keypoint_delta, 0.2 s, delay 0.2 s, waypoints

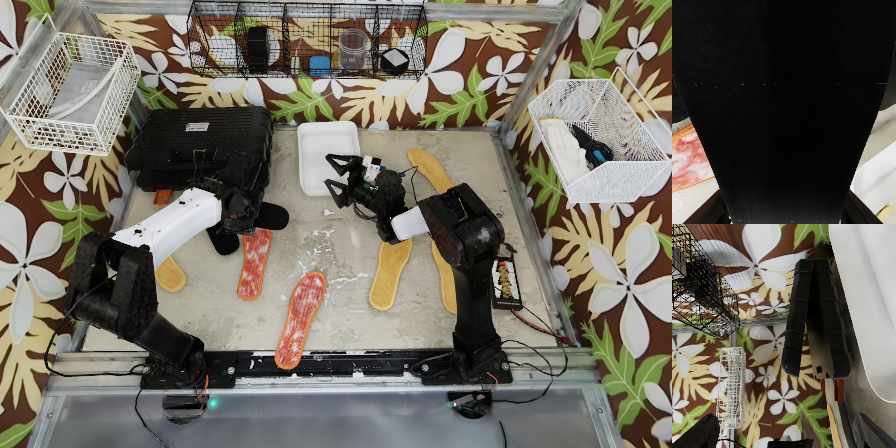R 2 738 608, -77 2 63, -5 99 -10, 84. L -190 770 497, 4 89 45, 20 -44 87, 67. Camera 871, 2 85 52, 100 -2 0

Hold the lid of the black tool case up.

R424507503511500514505508505 L436508500482450537505482566
